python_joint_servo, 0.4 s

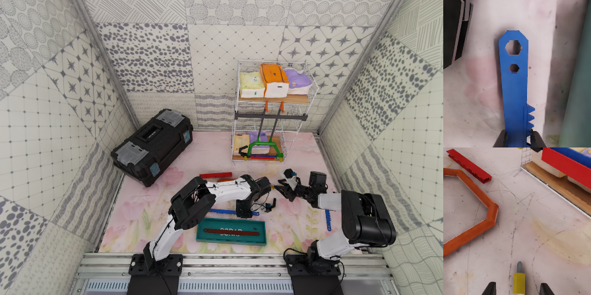R joints -8 91 27 17 -48 -39, 327 -224 65, 56 68 -49, 77 -64 -1, 37. L joints -60 125 92 -58 -1 34, 205 -42 21, -1 2 -100, -100 7 1, 21. Camera -119 62 894, 63 -1 -78, 0 -100 1
right.servo_j([-0.139, 1.589, 0.478, 0.294, -0.844, -0.683])
right.gripper.move(0.037)
left.servo_j([-1.045, 2.182, 1.608, -1.012, -0.024, 0.600])
left.gripper.move(0.021)

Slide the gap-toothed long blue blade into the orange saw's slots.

right.gripper.move(0.038)
left.servo_j([-1.032, 2.186, 1.611, -0.994, -0.025, 0.609])
left.gripper.move(0.000)
